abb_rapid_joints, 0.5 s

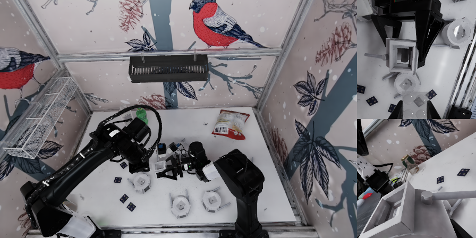R joints 32 112 43 54 -68 20, 257 36 128, -18 98 -9, 82 10 -57, 78. L joints -38 90 93 -81 11 36, 225 88 227, 4 -27 -96, -97 -26 3, 28. Camera -97 -62 895, 65 2 -76, 0 -100 -3
T_ROB_R: MoveAbsJ [32.3,112.4,43.2,54.0,-67.8,19.8], vmax, fine, tool0;
T_ROB_R: g_MoveTo 77.6;
T_ROB_L: MoveAbsJ [-37.6,90.0,92.8,-80.7,11.2,35.8], vmax, fine, tool0;
T_ROB_L: g_MoveTo 27.6;

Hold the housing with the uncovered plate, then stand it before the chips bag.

T_ROB_R: MoveAbsJ [31.7,116.1,44.7,67.9,-73.9,32.3], vmax, fine, tool0;
T_ROB_R: g_MoveTo 65.9;
T_ROB_L: MoveAbsJ [-40.2,97.4,100.7,-78.9,10.1,32.6], vmax, fine, tool0;
T_ROB_L: g_MoveTo 22.3;
